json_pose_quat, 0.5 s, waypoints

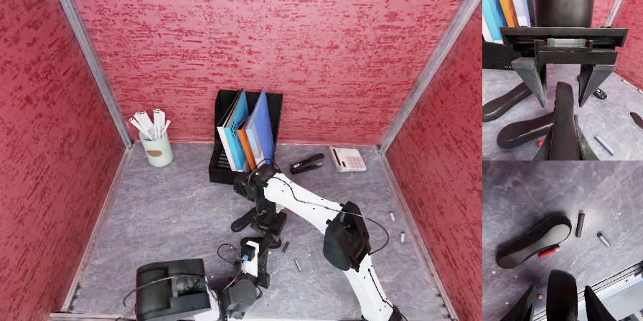R 259 -24 106, -21 -16 -96, -45 -86 24, 51. L 204 1 109, 88 -46 -13, -42 -87 25, 20. Camera -111 81 910, 65 -1 -76, -1 -100 1
{"right": {"position": [0.259, -0.024, 0.106], "rotation": [0.104, 0.961, -0.243, -0.085], "gripper": 0.051}, "left": {"position": [0.204, 0.001, 0.109], "rotation": [0.238, 0.747, -0.088, 0.614], "gripper": 0.020}}

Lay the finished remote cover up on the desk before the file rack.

{"right": {"position": [0.254, -0.026, 0.108], "rotation": [0.052, 0.967, -0.234, -0.082], "gripper": 0.074}, "left": {"position": [0.204, 0.002, 0.108], "rotation": [0.416, 0.739, 0.143, 0.511], "gripper": 0.000}}
